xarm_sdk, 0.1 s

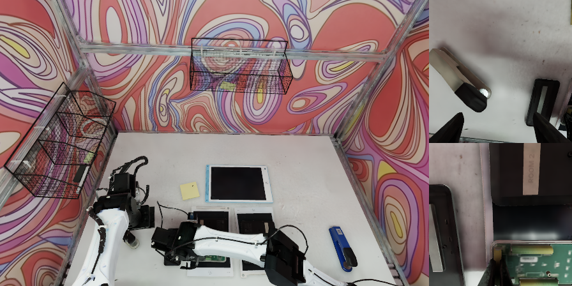R 180 158 21, 23 -4 -97, -6 -100 2, 7. L 242 334 126, 24 3 -97, 12 -99 0, 75. Camera -87 114 894, 66 -4 -75, -3 -100 3
right.set_servo_cartesian([180.1, 157.8, 21.4, 178.5, -13.7, -3.0])
right.set_gripper_position(62)
left.set_servo_cartesian([241.5, 334.1, 126.2, -179.9, -13.8, 7.0])
left.set_gripper_position(700)

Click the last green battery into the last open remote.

right.set_servo_cartesian([174.6, 149.5, 5.0, 176.1, -11.9, -2.5])
right.set_gripper_position(0)
left.set_servo_cartesian([241.5, 334.1, 126.3, -179.8, -13.8, 7.0])
left.set_gripper_position(705)
